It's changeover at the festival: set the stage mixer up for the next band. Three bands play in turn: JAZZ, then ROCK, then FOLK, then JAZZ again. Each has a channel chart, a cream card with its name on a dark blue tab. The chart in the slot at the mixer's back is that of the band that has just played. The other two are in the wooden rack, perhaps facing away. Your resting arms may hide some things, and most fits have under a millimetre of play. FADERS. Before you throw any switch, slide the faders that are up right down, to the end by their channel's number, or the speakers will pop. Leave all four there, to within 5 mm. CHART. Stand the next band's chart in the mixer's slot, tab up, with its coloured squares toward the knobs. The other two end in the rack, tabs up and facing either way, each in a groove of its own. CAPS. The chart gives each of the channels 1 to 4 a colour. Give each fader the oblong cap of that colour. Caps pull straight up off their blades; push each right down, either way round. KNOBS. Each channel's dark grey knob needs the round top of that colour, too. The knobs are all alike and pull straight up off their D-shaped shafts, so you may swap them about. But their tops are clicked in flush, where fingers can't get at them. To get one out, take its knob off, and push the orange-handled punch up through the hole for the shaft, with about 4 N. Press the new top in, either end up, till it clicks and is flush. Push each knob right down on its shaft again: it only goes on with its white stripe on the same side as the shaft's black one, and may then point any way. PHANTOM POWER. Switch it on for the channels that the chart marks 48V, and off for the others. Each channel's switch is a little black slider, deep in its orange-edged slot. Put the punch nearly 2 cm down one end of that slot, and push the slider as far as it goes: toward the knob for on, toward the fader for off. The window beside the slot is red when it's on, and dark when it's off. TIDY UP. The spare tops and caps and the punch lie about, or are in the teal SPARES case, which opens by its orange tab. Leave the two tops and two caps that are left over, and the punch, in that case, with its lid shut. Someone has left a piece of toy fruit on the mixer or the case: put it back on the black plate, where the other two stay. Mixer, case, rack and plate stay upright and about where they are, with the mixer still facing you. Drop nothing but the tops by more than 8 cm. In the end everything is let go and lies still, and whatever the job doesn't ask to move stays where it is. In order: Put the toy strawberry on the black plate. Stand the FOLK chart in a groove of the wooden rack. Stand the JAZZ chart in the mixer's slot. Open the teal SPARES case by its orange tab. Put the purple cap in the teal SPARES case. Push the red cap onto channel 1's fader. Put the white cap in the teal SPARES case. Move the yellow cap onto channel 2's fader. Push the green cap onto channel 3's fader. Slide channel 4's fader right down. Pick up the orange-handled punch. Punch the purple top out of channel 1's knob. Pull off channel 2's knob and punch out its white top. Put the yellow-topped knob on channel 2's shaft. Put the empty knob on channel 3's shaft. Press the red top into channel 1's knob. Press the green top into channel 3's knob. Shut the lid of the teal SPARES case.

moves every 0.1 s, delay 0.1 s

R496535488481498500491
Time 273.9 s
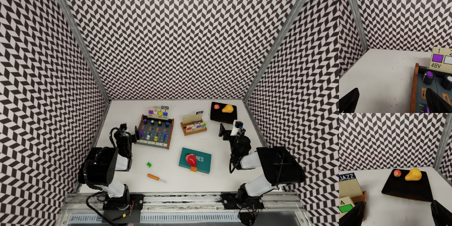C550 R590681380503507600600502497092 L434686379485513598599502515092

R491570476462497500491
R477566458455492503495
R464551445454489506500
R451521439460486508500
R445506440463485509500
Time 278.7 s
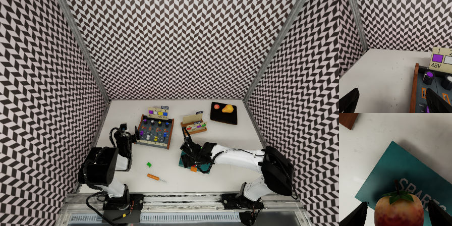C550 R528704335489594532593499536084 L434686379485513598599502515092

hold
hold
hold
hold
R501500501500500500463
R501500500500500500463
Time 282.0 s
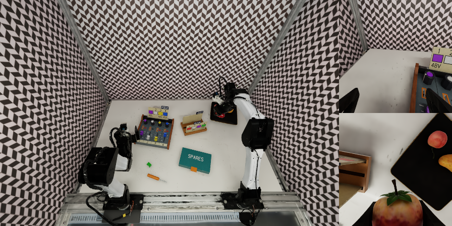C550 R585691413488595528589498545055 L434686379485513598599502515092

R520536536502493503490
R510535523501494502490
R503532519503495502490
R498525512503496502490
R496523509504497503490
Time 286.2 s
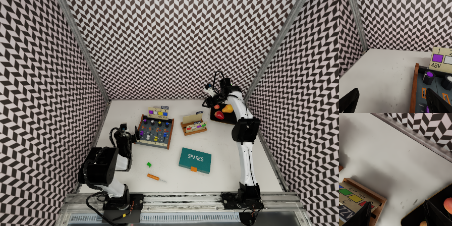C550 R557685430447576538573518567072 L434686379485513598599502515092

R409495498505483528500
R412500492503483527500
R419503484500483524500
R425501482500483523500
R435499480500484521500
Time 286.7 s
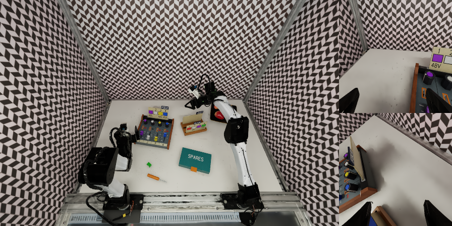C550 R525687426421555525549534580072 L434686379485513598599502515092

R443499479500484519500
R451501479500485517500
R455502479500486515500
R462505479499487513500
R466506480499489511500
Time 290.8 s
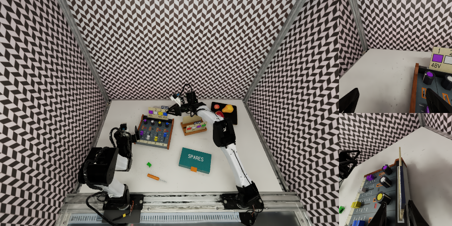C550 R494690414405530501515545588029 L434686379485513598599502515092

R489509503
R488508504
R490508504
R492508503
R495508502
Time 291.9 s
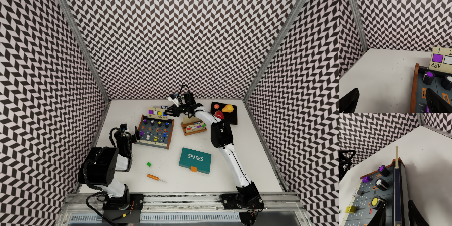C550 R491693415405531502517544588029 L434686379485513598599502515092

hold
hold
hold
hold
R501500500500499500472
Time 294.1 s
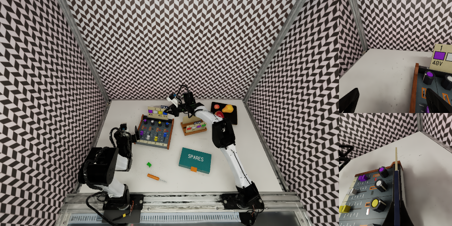C550 R490687414406534507518529594004 L434686379485513598599502515092

R501482501503500501497
R501485501
R501485501503500501497
R501485501503500501497
R501485501503500501497
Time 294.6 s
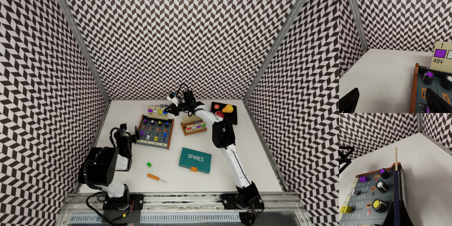C550 R490687414406535507518529594004 L434686379485513598599502515092

R501485501503500501497
R501486501503500501497
R500488500
R500489500
R500491500
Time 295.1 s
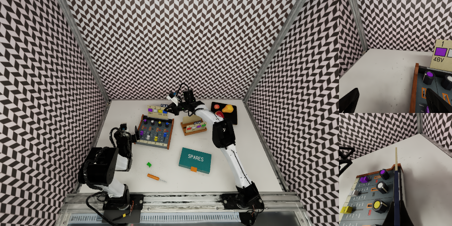C550 R490685414406534507517527595004 L434686379485513598599502515092

R500494500
R500498500
hold
R500503500
R500503500
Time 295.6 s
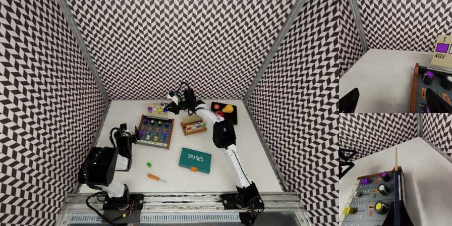C550 R490682414406534508517526595004 L434686379485513598599502515092

R500503500
R500503500
R500503500
R500503500
R501503501
R500503500
R500503500
R500503500
R502498498499500499497 L500500500500500500460
R504493496498500498497 L500500500500500500460
R513478487500499495497 L500500500500500500474
R522462480504498493497 L500500500500500500493
R537448468509497490497 L513506499496508500500
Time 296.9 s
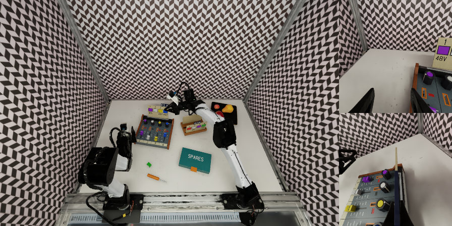C550 R491682412407537507517527595004 L434686379485513598599502515048

R551445461511496488497 L527511498493516500500
R563461454511495485497 L550509493491530501500
R567479450509494484497 L567504489491541502500
R569500447507492482497 L583495486493550503500
R568510446506490482497 L592490484495555504500
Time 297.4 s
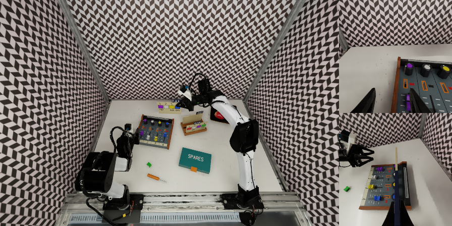C550 R512657397412546511516506599004 L446688377510520597599502489047

R567516448506489484497 L595488484497557503500
R566519449507488486497 L595488482498558503500
R562530450501490489497 L593491480498558501500
R558538450495491491497 L591495479497558501500
R544547457492492493497 L587498480497556499500
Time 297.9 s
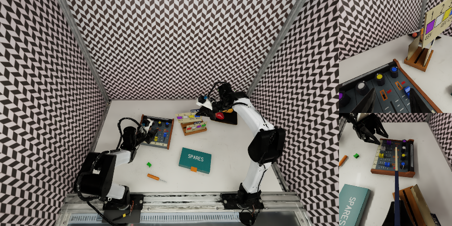C550 R542661379421561509507493600004 L484681375574522564565503424047

R533551465493493495497 L583498481498553498500
R518542475495494497497 L573499483498546496500
R509530483497495499497 L564500484498541496500
R502513491499496500497 L545500484498531496500
R501507494 L531499486498523496500
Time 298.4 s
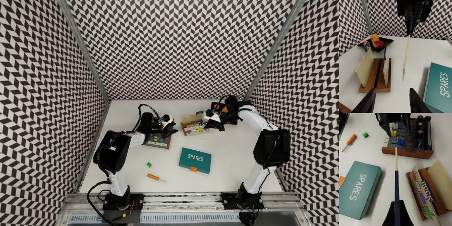C550 R550675371424565503501497600004 L511680374596520519519502402047

R501505493496499501497 L515500487498515498500
R501505493495500501497 L507500491498509499500
R501505492494500501497 L504500493498506499500
R501505492494501501497 L503501494498504499500
R500505492494500501497 L503501496499504499500
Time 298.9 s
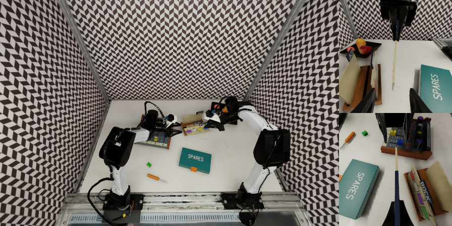C550 R550675371424565503499494600004 L517680372598518506506500400047

R500504493495500501497 L503501496499503500500
R499501496496500501497 L502501497499503500500
R499501498 L502500498
hold
hold
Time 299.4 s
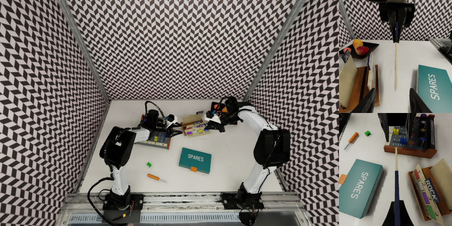C550 R551676369424565500499499600004 L517680371598518502503499400047

hold
hold
hold
hold
hold
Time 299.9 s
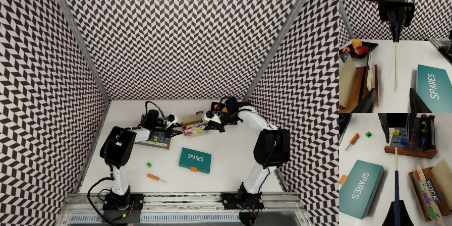C550 R550676369423564500499499600004 L517680371598518502502499400047

hold
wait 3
L502499499
L504499498
L506498497
L507497497
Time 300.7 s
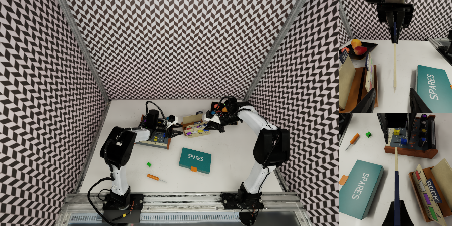C550 R550676369423564500499500600004 L519680370598518501501499400047

L505497499
L503498502501497500500
L506498503501497500500
L509499504501497500500
L516501504501497500500
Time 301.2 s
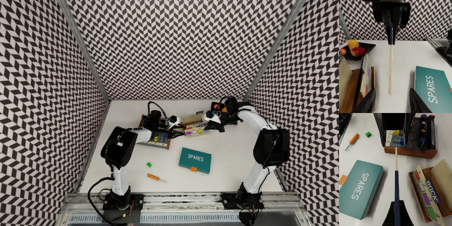C550 R550676370423564500499499600004 L521680368598518500500499400047

L520502505501497500500
L521502506501496500500
L518500507501496500500
L513499508501496499500
L511498509501496499500
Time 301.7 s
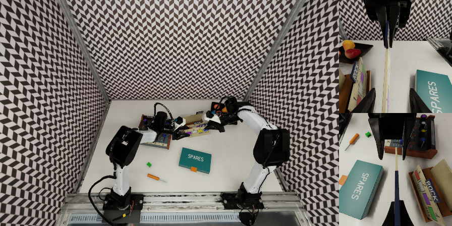C550 R550676370423564500499499600004 L529682368598519499499499400047

L509499508501496499500
L509499507501496499500
L509498506501497499500
L507498506501497499500
L506498506501497499500
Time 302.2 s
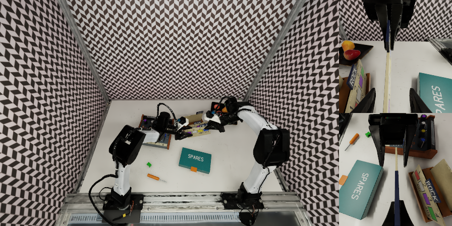C550 R550676370423564500499499600004 L533683368598519500500499400047

L506498506501497499500
L504498506501497499500
L503497506501497499500
L501497506501497499500
L501497506501497499500
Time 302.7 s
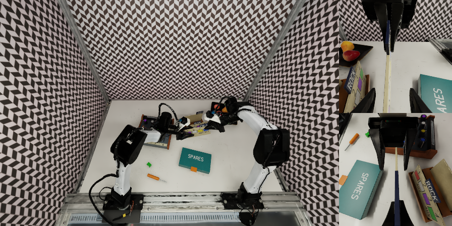C550 R550676370423564500499499600004 L534683368598519500500499400047

L500497505501497500500
L500497505501497500500
L500497504
L500497503
L500497502
L500497501
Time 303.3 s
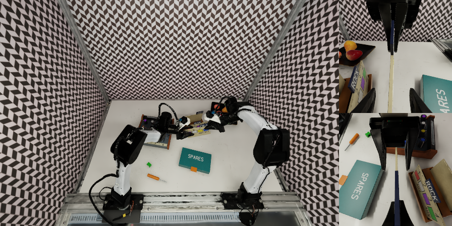C550 R550676370423564500499499600004 L534683370598519502503499400047

L500498500
hold
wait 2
L500499499500500499460
L500499499500500499460
L500499499500500500476
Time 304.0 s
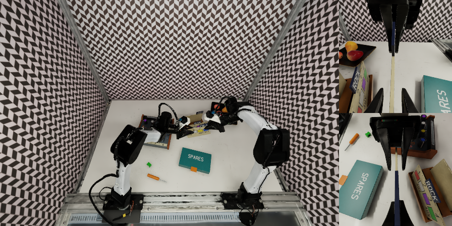C550 R550676370423564500499499600004 L534682370598518503503500400004

hold
hold
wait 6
R500500499500500500522
R500500499500500500522
R500500499500500500515
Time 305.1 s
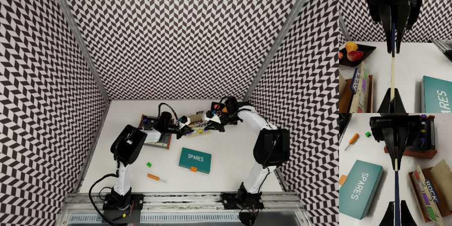C550 R550676370423564500499499600017 L535683370598518503503499400004

hold
L499498501
L499498501
R505496494498500500500 L499498501
R510493490495499500500 L499498501
R520484494497500500500 L499498501
R527475500501500500500 L499499501
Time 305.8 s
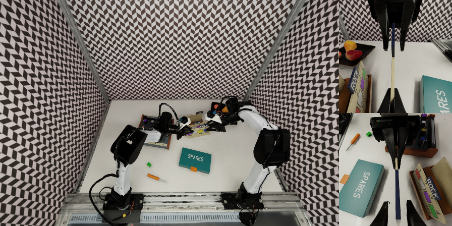C550 R553674369423564500500501600024 L535683369598519503503499400004

R527476500 L493497501499500500497
R524481496 L488496502498500501497
R513491492497497500500 L475484505497499501497
R506497490496497500500 L463473509496499501497
R500501491497497500500 L458456514497497501497
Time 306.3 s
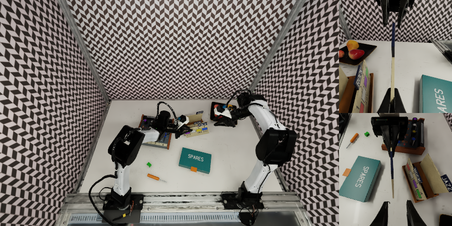C550 R562666371424564504502496600024 L529678372598520505506498400004

R499501493497498500500 L460445515497496500497
R500501495 L472438517495493501497
R500502496 L481436518493491503497
R500502497 L493444519487488508497
L500454521482485512497
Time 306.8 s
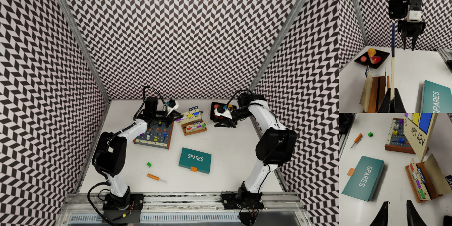C550 R562666370423564501500498600024 L517654379597519515516499401004

L516460525484487514497
L529465527488490515497
L544496531493495517497
L548532536494496519497
L537573533493498520497
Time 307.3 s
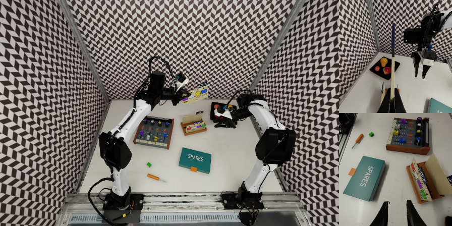C550 R562666370423564500500499600024 L529627391592529526527502404004

L527593529494499519497
L515600519496500515497
L511595515499501511497
L508593510499502507497
L508587509500502505497
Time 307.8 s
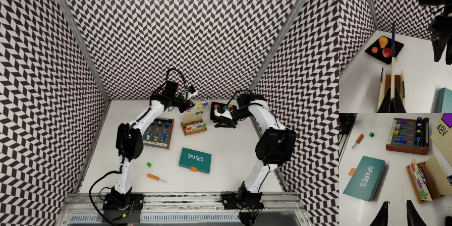C550 R562666370423564500500499600024 L535662396584549523527498404004

L507575508501502503497
L506565509
L506552509504501499497
L506545509504501499497
L506535509503501499497
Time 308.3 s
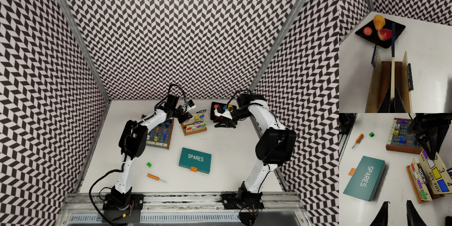C550 R562666370423564500500499600024 L535685396582553521526498404004

L505528508
L504522506
L503519504
L503518503
L502520503
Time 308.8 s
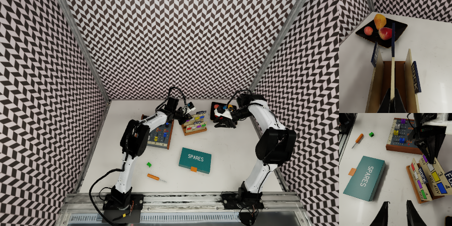C550 R562666370423564500500499600024 L535687397583551523526500403004

L502520502
L502520502
L501518501
L501511501
L501502500
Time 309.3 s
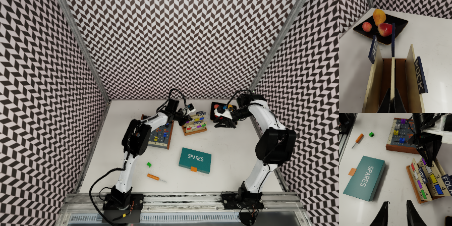C550 R562666370423564500500499600024 L536692398583552522526499403004

L501497500
L501497500
L500497500
L500498500
L500498500
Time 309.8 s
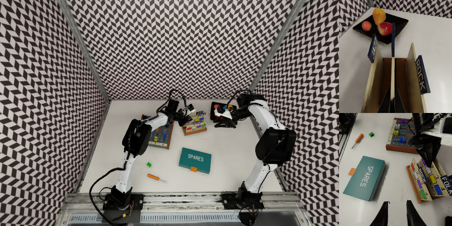C550 R562666370423564501500499600024 L536692398583552521525499403004

L500498499
L501498499
L500498499
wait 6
L501500499
L501502499
L501506499
L501510499500500499497
L501510499
L502511500
L502511501
L502514501
L502517500
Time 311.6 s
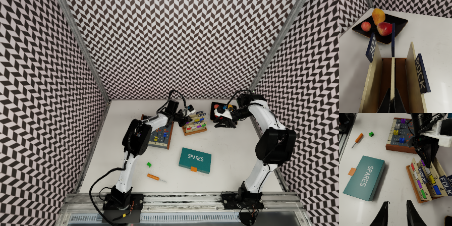C550 R562666370423564501500499600024 L536693398584550522525501403004

L502519500
L502520500
L501517500
L501515500
L501514500
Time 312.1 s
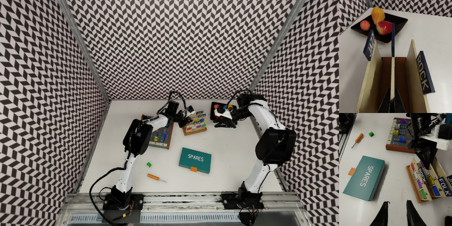C550 R562666370423564501500499600024 L536695398584550521525500403004

L501513500
L501513500
L501513501
L500512501
L500508501
L499503500
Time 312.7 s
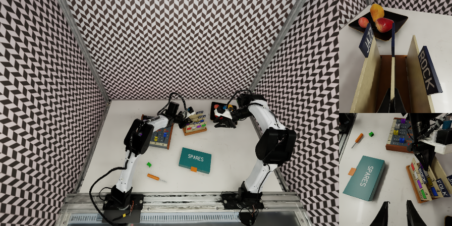C550 R562666370423564501500499600024 L537698398584550521524499403004

L499502500
L499502500
L499502500
L499502500
L499502500
L499502500
L499502500
L499502500
L500502499500500500517
L500502499500500500517
L500501499500500500513
L501496501
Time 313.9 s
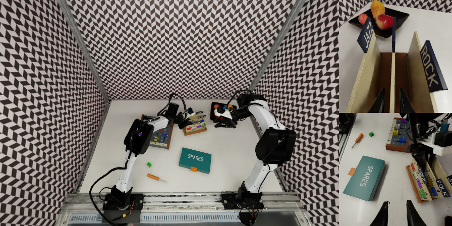C550 R562666370423564501500499600024 L536700398583552522526499403019

L502494501
L502494501
L496491499
L491488498
L478480495
L467471491
L460458497503501498500
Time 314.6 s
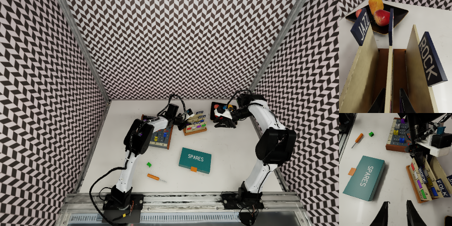C550 R562666370423564501500499600024 L534702396582553520526497403019

L460449505504501497500
L470461508504502497500
L480478506502502498500
L489487505501503499500
L492488506501503499500
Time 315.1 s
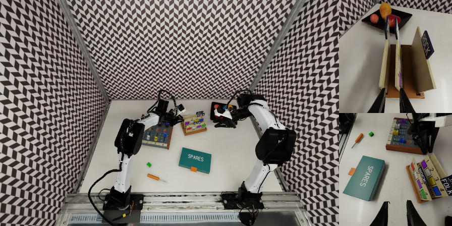C550 R562666370423564501500499600024 L521693399582552523527500404019

L494489507
L493497506
L493505504
L494509503
L495506503
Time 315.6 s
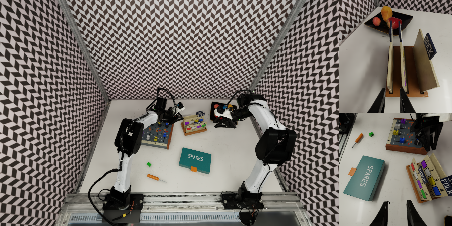C550 R562666370423564501500499600024 L520693401583551523526501403019

L495501502
L496496502
L497495502
L497495502
L497495502
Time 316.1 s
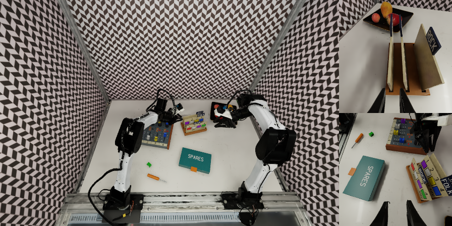C550 R562666370423564501500499600024 L519694402583551522526501403019

L497496501
L498499500
hold
hold
hold
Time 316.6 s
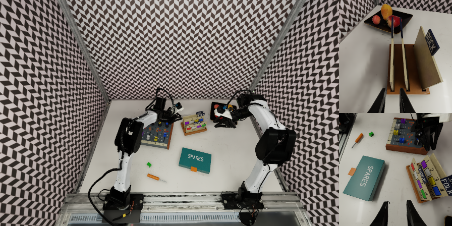C550 R562666370423564501500499600024 L519693402584550522525500403019

hold
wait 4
L503501501500499500509
L506503503500499500509
L511507505
L514508508
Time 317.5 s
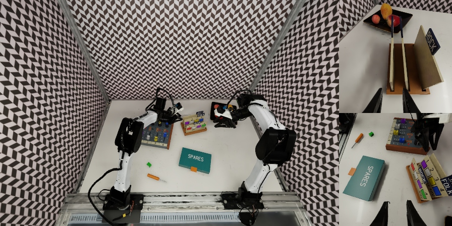C550 R562666370423564501500499600024 L519694403584551521525500403028

L514508507
L515505505
L513503505
L512502506
L511502507
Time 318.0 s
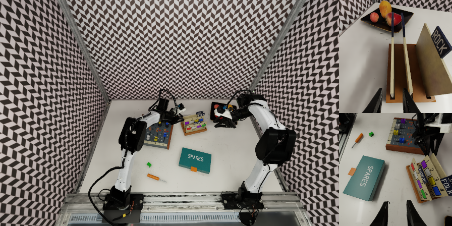C550 R562666370423564501500499600024 L523697404584551520524499403028

L509502506
L509502505
L509502505
L508500504
L506500504
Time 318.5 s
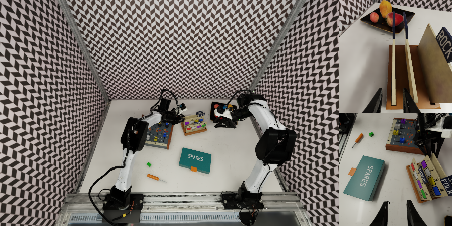C550 R562666370423564501500499600024 L525699405584551520524499403028

L505499503
L504498503
L504499503
L504499503
L504499502
L502499502
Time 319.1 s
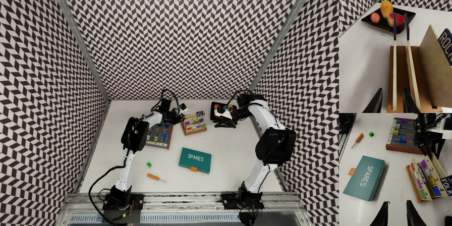C550 R562666370423564501500499600024 L526698405583550522525500403028

hold
hold
hold
hold
hold
L500500500500500500472
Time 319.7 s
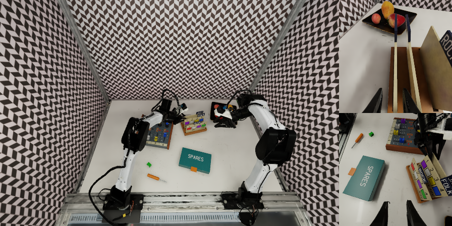C550 R562666370423564501500499600024 L527698406583550523526500403028

L500500500500500500472
L500500500500500500490
L498501502
L498501501
hold
L499500501
L499499500
L499493500
L499488500
L499480500
